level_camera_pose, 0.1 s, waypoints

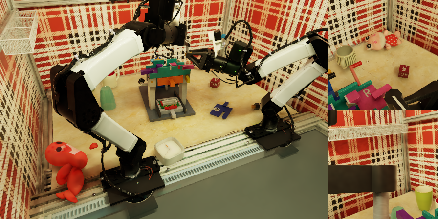R 99 329 838, -95 -25 18, 16 9 98, 27. L 49 235 795, 37 25 89, 92 1 -39, 39. Camera 640, 0 58 82, 100 0 0
R525582459405475518516509598027 L512559449537525589592501461039

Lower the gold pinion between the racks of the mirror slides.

R521578463409465524532483593000 L511558449522548585597485483040
